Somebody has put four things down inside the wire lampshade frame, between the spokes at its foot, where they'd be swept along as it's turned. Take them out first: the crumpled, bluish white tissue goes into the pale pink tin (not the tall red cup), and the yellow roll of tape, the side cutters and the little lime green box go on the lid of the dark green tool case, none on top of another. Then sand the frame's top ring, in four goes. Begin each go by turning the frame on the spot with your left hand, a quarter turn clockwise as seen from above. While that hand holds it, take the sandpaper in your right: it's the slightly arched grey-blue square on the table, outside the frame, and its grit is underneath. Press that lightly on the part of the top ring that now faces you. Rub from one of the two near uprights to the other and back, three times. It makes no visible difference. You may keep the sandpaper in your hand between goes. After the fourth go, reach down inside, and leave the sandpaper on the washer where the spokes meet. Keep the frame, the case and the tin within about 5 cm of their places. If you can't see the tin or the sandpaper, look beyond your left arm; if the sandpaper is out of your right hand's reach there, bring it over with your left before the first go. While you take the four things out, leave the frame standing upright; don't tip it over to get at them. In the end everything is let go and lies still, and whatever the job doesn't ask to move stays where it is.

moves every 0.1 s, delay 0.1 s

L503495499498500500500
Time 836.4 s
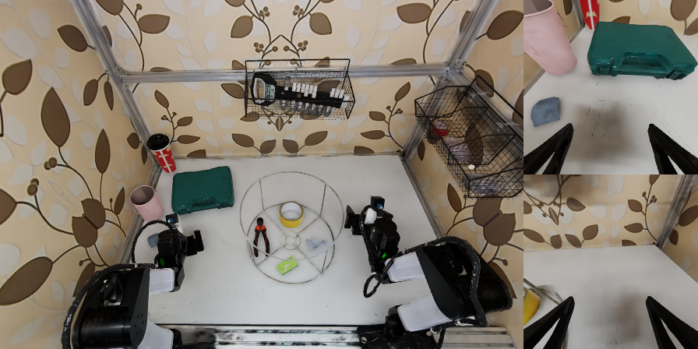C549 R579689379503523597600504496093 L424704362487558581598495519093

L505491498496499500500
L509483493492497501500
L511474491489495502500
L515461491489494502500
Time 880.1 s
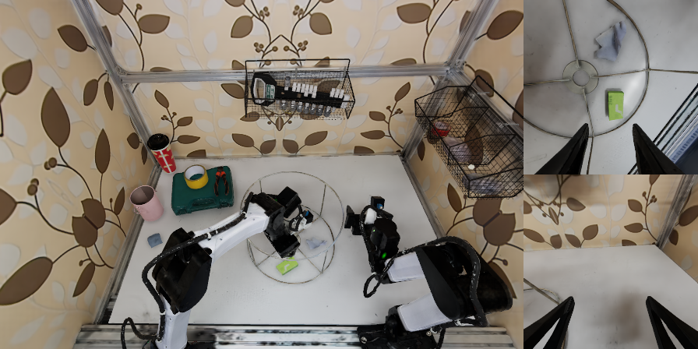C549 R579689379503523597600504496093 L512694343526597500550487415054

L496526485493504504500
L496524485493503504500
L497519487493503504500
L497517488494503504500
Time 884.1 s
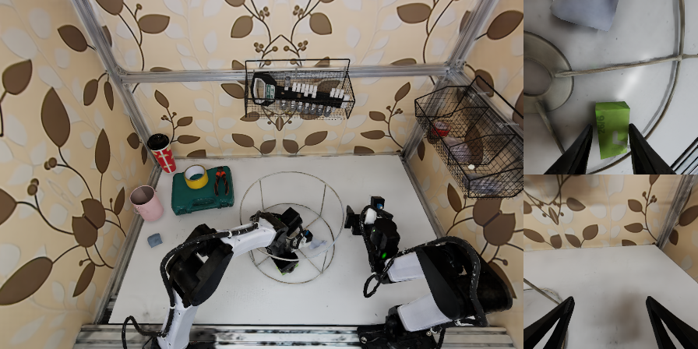C549 R579689379503523597600504496093 L512715337523597493549483415043

L499502499500500501492
L499502498500500501492
L499501497500500500492
L499501497499500501495
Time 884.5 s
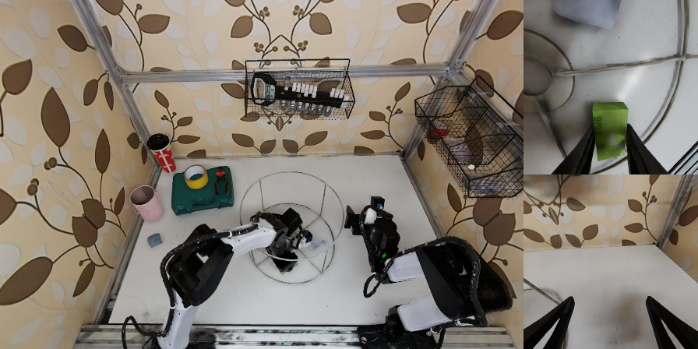C549 R579689379503523597600504496093 L512715338522597494550483415035

L499502497499500501495
L498498497499500501506
L498494498
L497487498
L498480498
L498480499
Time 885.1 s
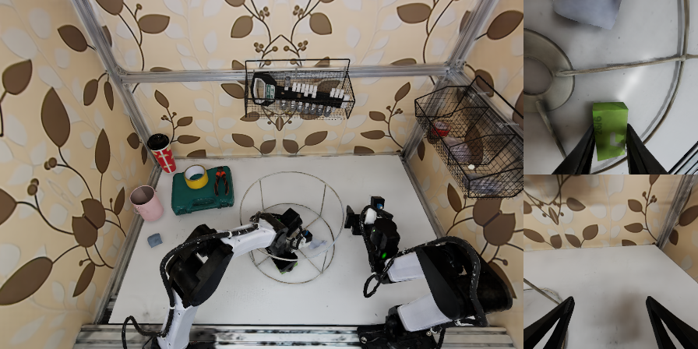C549 R579689379503523597600504496093 L512715337522597494550483415035

L499480500
L501481504
L503481505502500497500
L504481506503500497500
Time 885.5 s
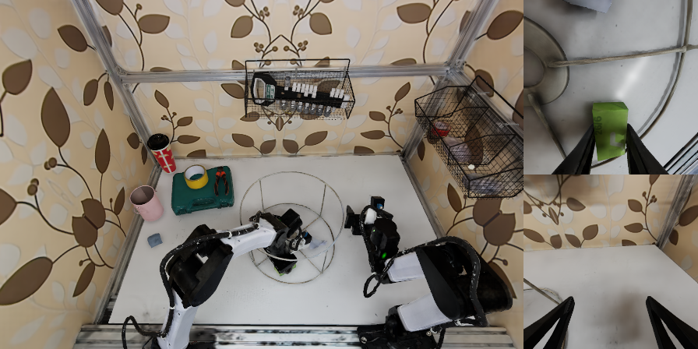C549 R579689379503523597600504496093 L511715336520598492550483415035

L504481506503500497500
L504483506503500497500
L504487506503500497500
L502494504
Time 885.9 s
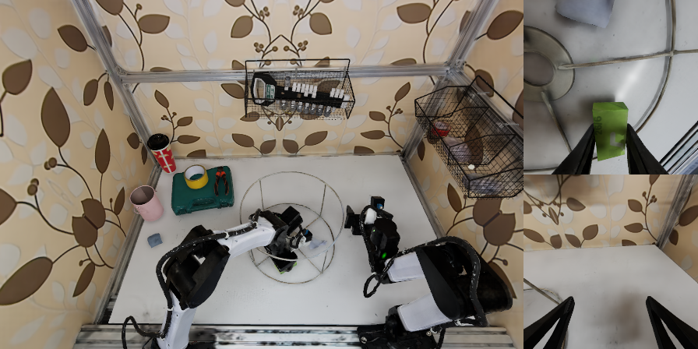C549 R579689379503523597600504496093 L512711337521597493550483415035

hold
L500502501
L500502500
L500502500
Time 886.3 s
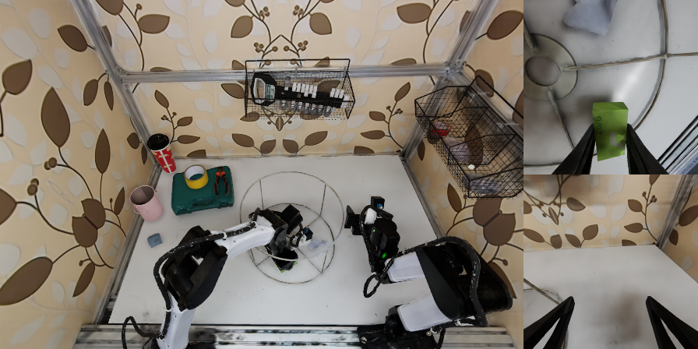C549 R579689379503523597600504496093 L512710337522597494550483415035

L500502500
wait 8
L499502499
L499502499
L499502499
L497495500
L496488500499499501500
L491475505498495503500
L488462511498491503500
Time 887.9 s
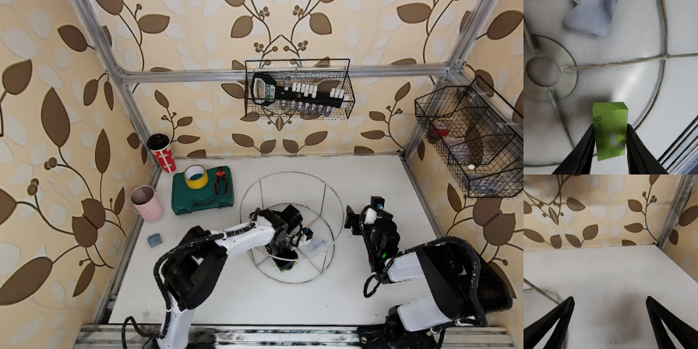C549 R579689379503523597600504496093 L512709337521597493550483415035

L483446521499486503500
L478439526500482502500
L473433527501480502500
L470431524501479502500
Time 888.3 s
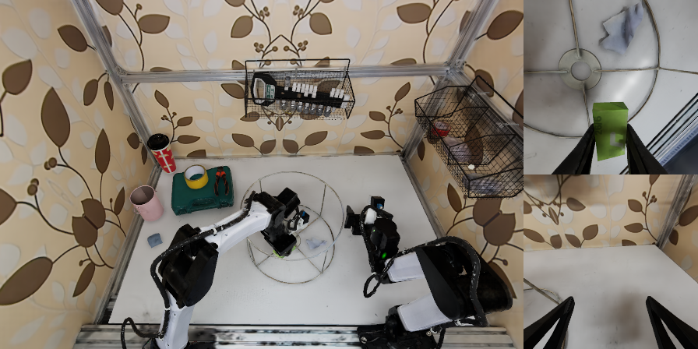C549 R579689379503523597600504496093 L509693346522597498561484423035

L468431522501479502500
L466433520502479502500
L461437519502478502500
L458443519501477502500
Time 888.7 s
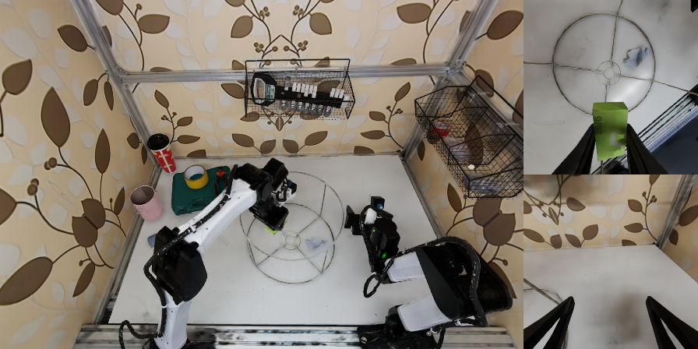C549 R579689379503523597600504496093 L503674355524597506573486434035

L452452523501476501500
L448461527501476501500
L449482527499479502500
L454495525498482502500
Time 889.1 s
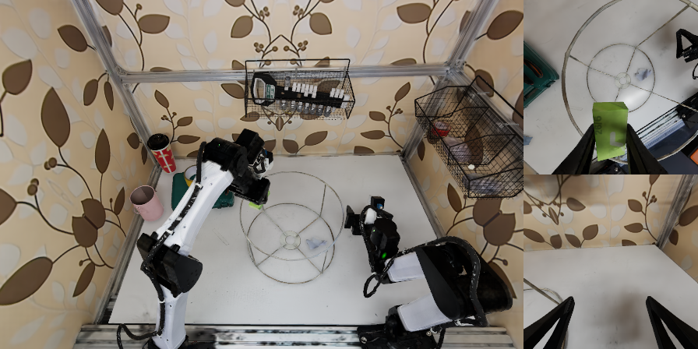C549 R579689379503523597600504496093 L488653367526594521587486453035

L459502523498484502500
L473502517499489501500
L472504519501489501500
L469507521501489500500
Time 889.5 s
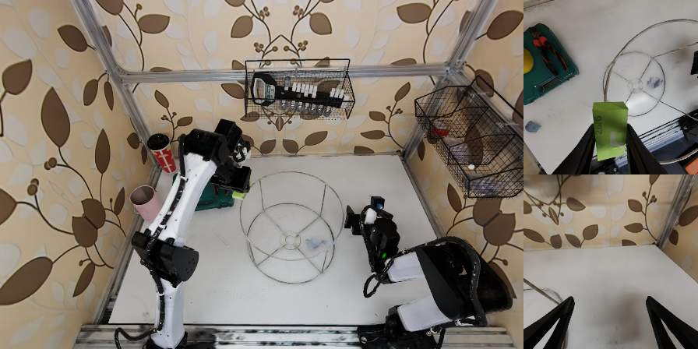C549 R579689379503523597600504496093 L478653372523595523592486464035

L463510527502487500500
L470506523502489500500
L471507522503490500500
L471511522503491500500
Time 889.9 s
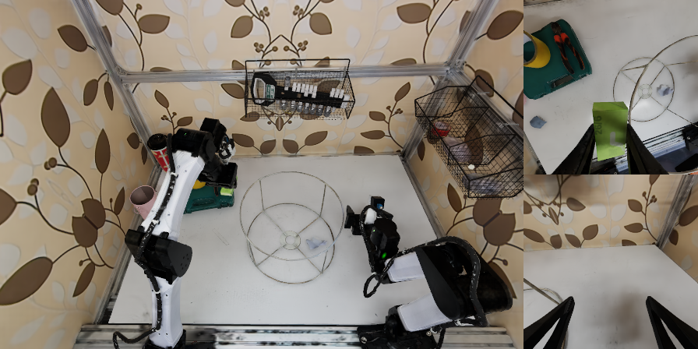C549 R579689379503523597600504496093 L468655378520595525596486474035

L465516524502489500500
L470509520503491500500
L470507521504491500500
L470510521503491500500
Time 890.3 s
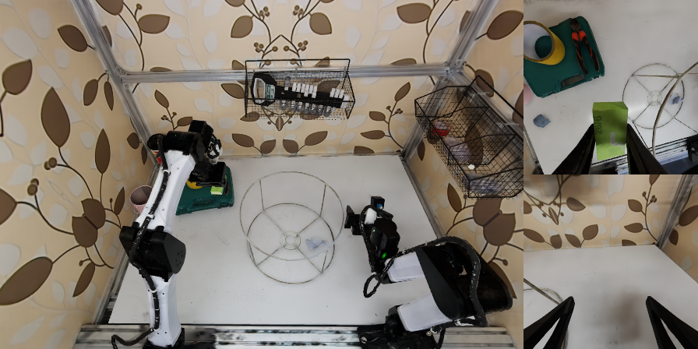C549 R579689379503523597600504496093 L458660383518595526598486483035

L465516522502490500500
L470514518502491500500
L470518519501491501500
L470521520500491501500
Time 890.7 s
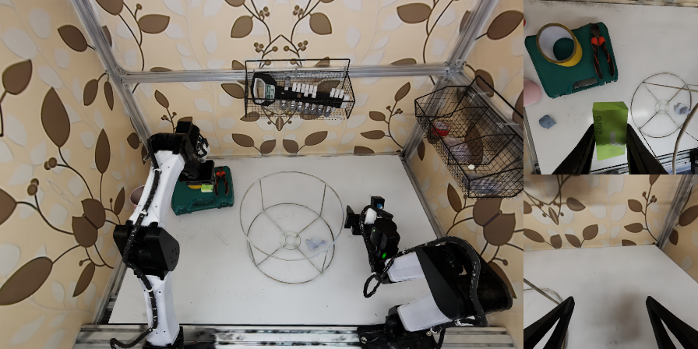C549 R579689379503523597600504496093 L449663387516594529599486492035

L465523524500489501500
L470521520500491500500
L468521520500490500500
L468519520501490501500
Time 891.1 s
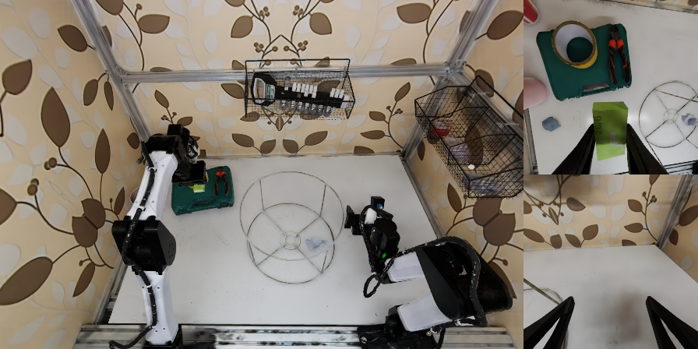C549 R579689379503523597600504496093 L440669392513595529599486500035

L464522523501489501500
L471519519500491501500
L469519521501491501500
L468516522503490501500
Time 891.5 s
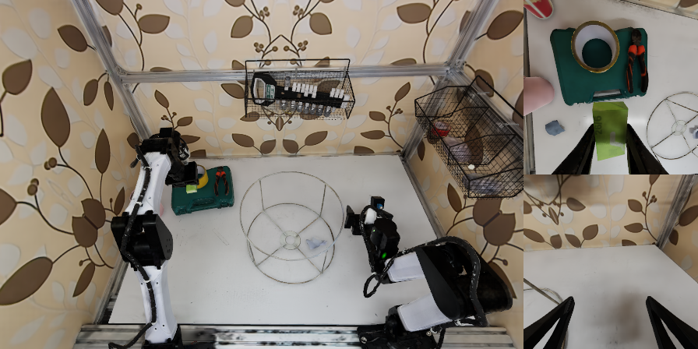C549 R579689379503523597600504496093 L431675396511595529599486508035

L463518525503489501500
L469515520503491501500
L470520520503491501500
L471523519503491501500
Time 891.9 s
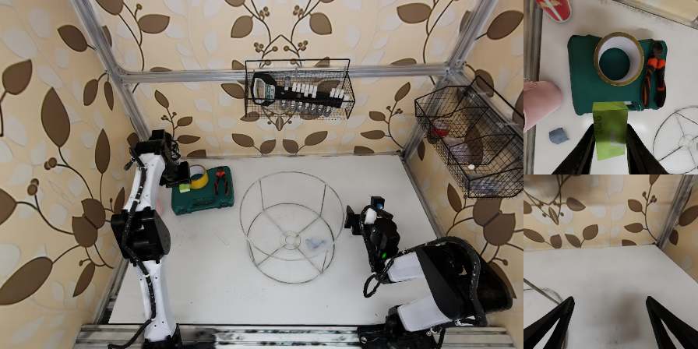C549 R579689379503523597600504496093 L422680401509595531598486516035

L469528521503491501500
L474528516501492501500
L479530511500494501500
L486527508500496501500
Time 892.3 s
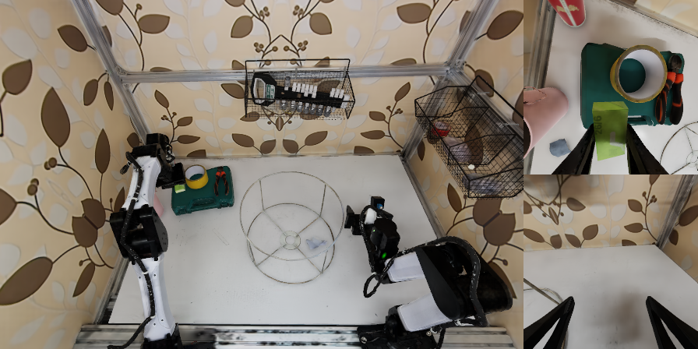C549 R579689379503523597600504496093 L415686405507594534596485522035

L489526507501497501500
L489524507501497501500
L489520506501497501500
L491515505501497501500
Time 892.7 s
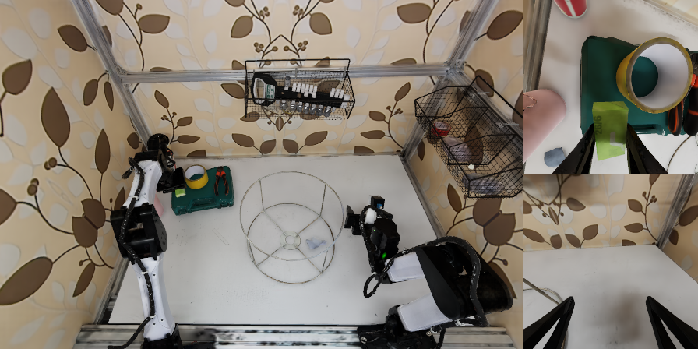C549 R579689379503523597600504496093 L414693406507594533596485523035

L493514503500497501500
L494515500499497501500
L494515499498497501500
L494514498498497501500
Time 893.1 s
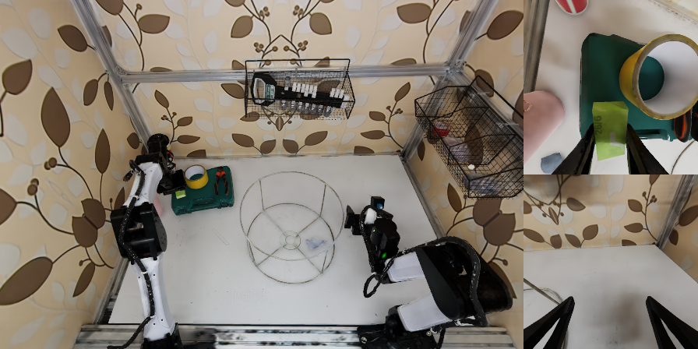C549 R579689379503523597600504496093 L413696406507594533596485524035

L494512499
L494511499
L494508500
L494504502
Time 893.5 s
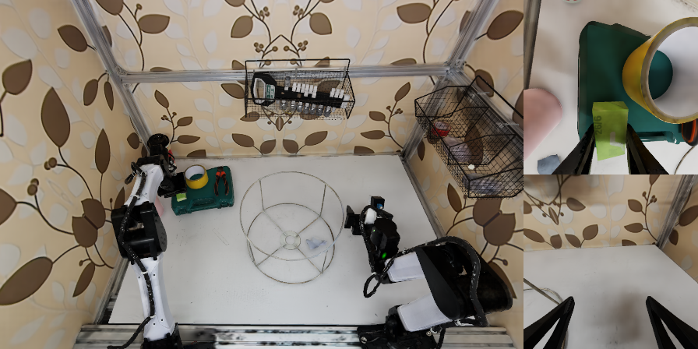C549 R579689379503523597600504496093 L413699405507595531596485524035

L494503502
L494503501
L494503501
L495503501
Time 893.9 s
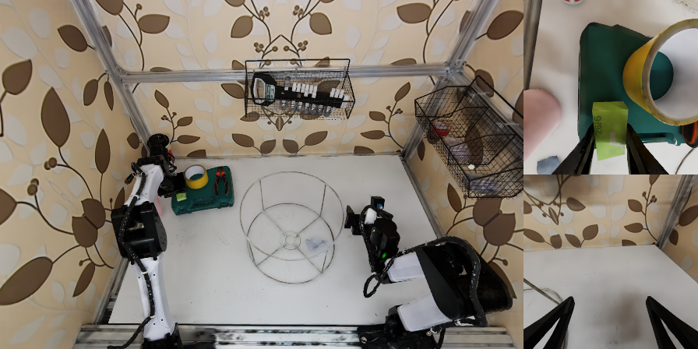C549 R579689379503523597600504496093 L413699405506595532596486524035

L496503500
L497503500
L498503500
L499502500
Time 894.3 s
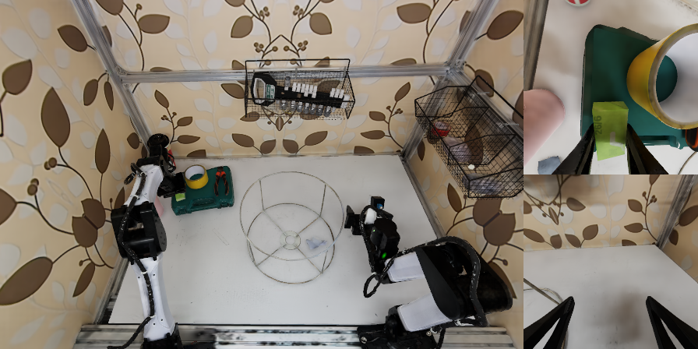C549 R579689379503523597600504496093 L412699406505595532596486526035

hold
hold
hold
hold
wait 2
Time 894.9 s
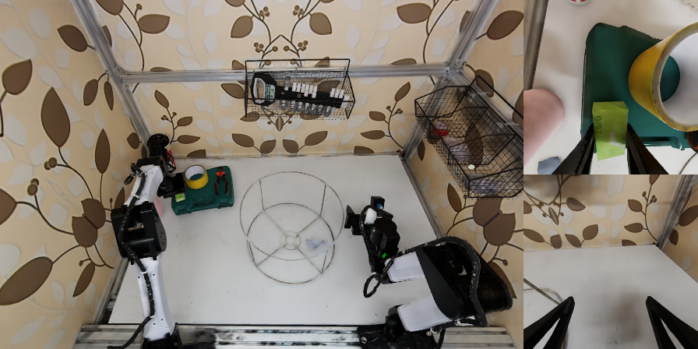C549 R579689379503523597600504496093 L412700405505595531596487526035

hold
hold
L500498500500501500516
L501498500500501500516
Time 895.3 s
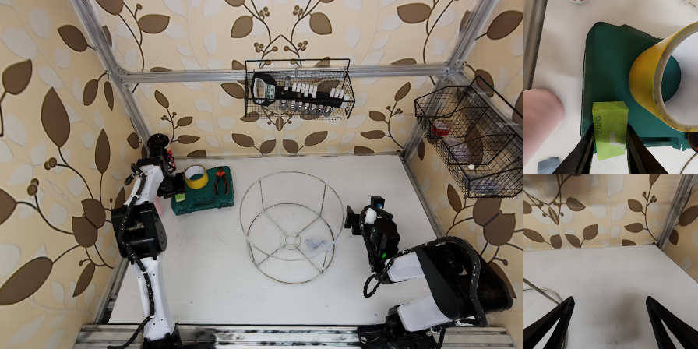C549 R579689379503523597600504496093 L412700405505595531595487526037

L501498500500501500510
L500499500
hold
hold
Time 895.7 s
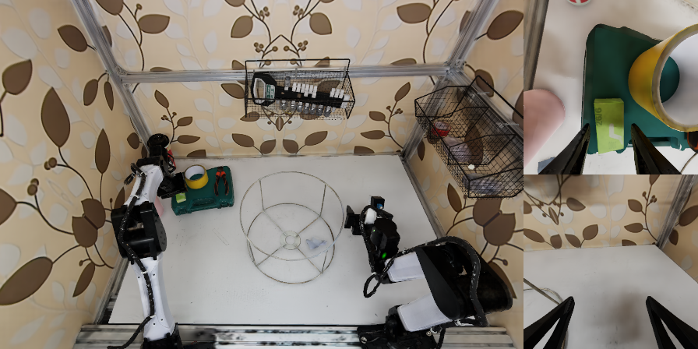C549 R579689379503523597600504496093 L412699406505595532596487526050

L501493497
L502486496
L508471493500505498500
L515458490501509498500
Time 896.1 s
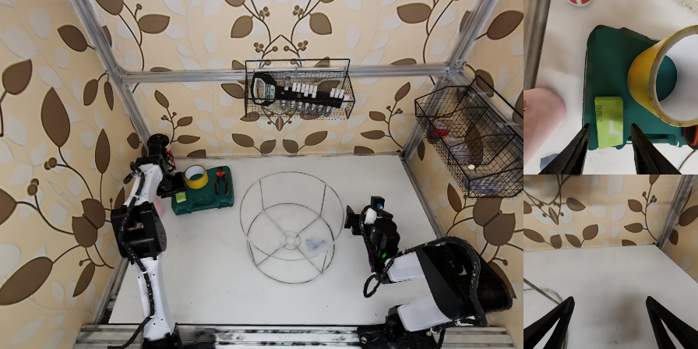C549 R579689379503523597600504496093 L412696405505595531596487526050

L532449486505516497500
L547443482509521496500
L558439476512525496500
L549450483511520497500
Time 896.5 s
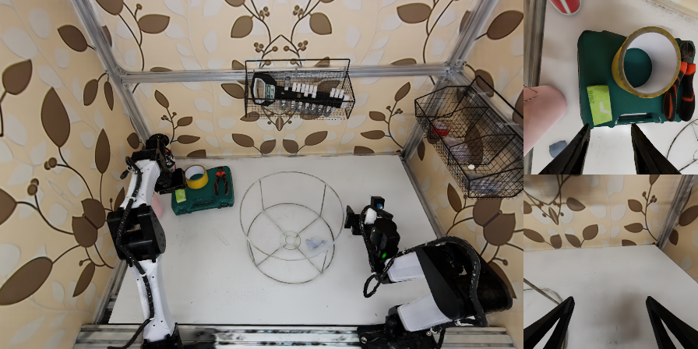C549 R579689379503523597600504496093 L417687402510594532598484515050

L550454484512522497500
L544465486511520497500
L545470481510521497500
L545466482511520496500
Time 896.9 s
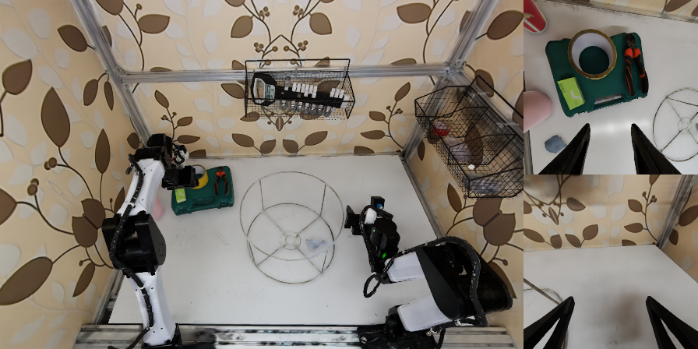C549 R579689379503523597600504496093 L431677396519591536598481494050

L548462483513521496505
L548461483513521496505
L546464482512520496500
L546466482512520496500
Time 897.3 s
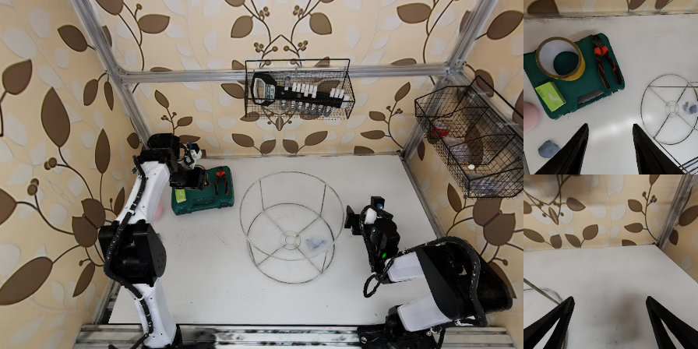C549 R579689379503523597600504496093 L444668390530587538594480473054

L547468480511520496500
L546469480511520496500
L547469480511520496505
L548470479511521495505
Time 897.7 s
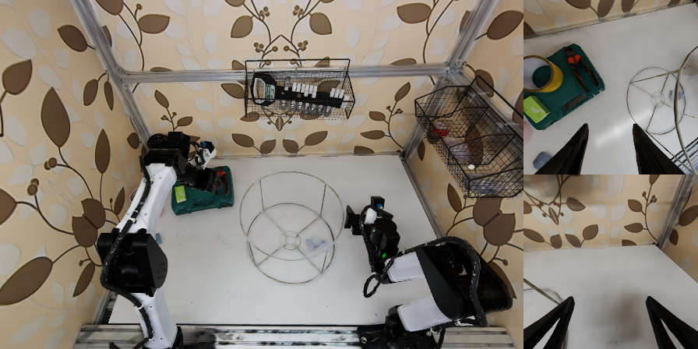C549 R579689379503523597600504496093 L455663386537585538588480457055

L545472480511520495500
L547475479511521495500
L548477479511521495500
L545478481511520495500
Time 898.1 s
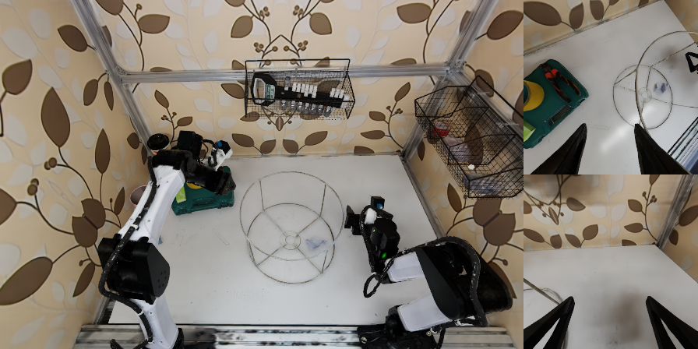C549 R579689379503523597600504496093 L467658381546581536578482441058

L546481481511521495505
L547484481511522495505
L544486482510520495500
L545491481510521495500
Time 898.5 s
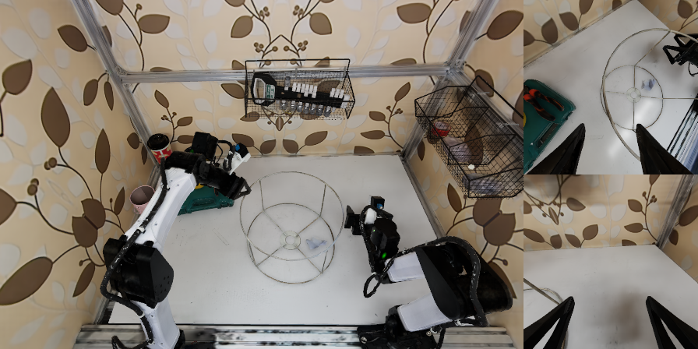C549 R579689379503523597600504496093 L480657377554578531565484426063

L546496482509522495500
L543498483508521495500
L544503484508521495500
L544512485506522495500
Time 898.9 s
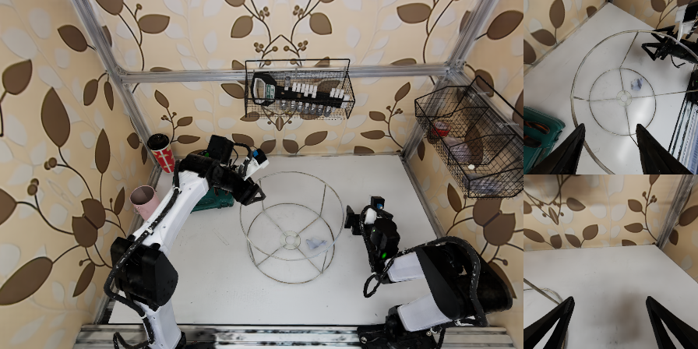C549 R579689379503523597600504496093 L492657372561575525550488414063

L543519486505521495500
L543524486504522496500
L542525485504522496500
L543524485504522495500
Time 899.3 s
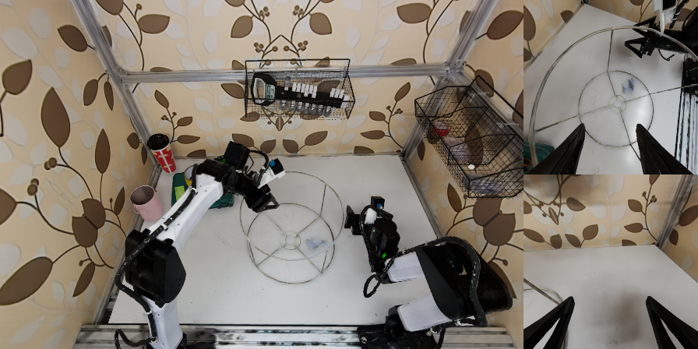C549 R579689379503523597600504496093 L503664369565574515533490406063

L542526484503522495500
L542527484503522495500
L541527484503522496500
L531515488503517495500
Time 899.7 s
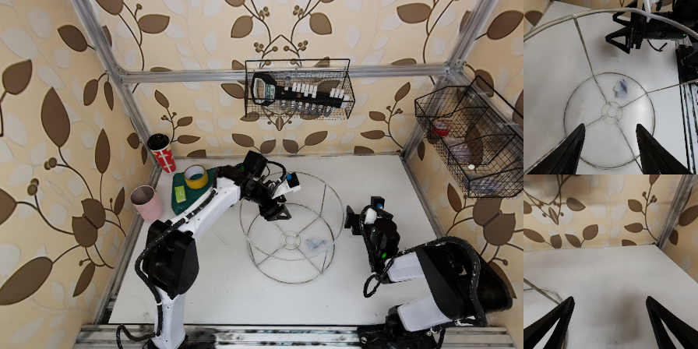C549 R579689379503523597600504496093 L514675365567574502514490401063

L532511489504517495500
L533510490504517494500
L539516489504519495500
L532515486501516496500
